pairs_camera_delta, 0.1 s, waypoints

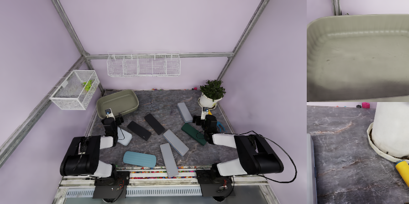R 372 105 832, 13 -44 89, 99 2 -13, 89. L -309 108 814, -30 -49 82, 95 -26 19, 89. Camera 795, -1 -63 -77

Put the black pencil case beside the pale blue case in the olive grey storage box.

L: position x=+7 y=+3 z=-2 rotation rx=-1.8 ry=-0.6 rz=-1.6
